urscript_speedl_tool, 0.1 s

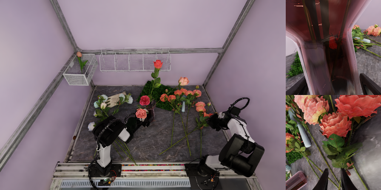R 464 781 411, -22 83 52, 51 55 -66, 23. L 29 778 477, 63 10 77, 76 15 -63, 86. Camera 878, -1 76 65, 100 1 0

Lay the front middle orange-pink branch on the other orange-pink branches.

speedl(in_tool([0.000, 0.000, -0.018, 0.08, 0.10, -0.04]), a=5) # right
rq_move(191) # right
speedl(in_tool([0.000, 0.000, 0.000, 0.00, 0.00, 0.00]), a=5) # left
rq_move(132) # left
